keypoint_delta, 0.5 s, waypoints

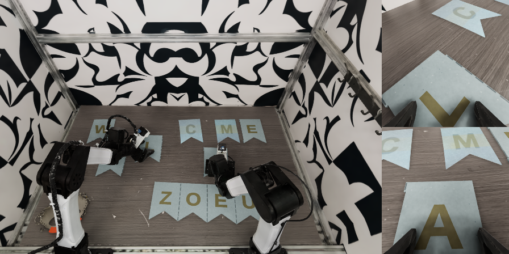R 137 866 498, 5 61 79, 100 0 -6, 77. L -203 866 580, 60 60 53, 67 0 -75, 76. Camera 882, 1 78 63, 100 -1 0

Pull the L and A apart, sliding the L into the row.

R599517484491524479501521484 L497530566490519490471532484
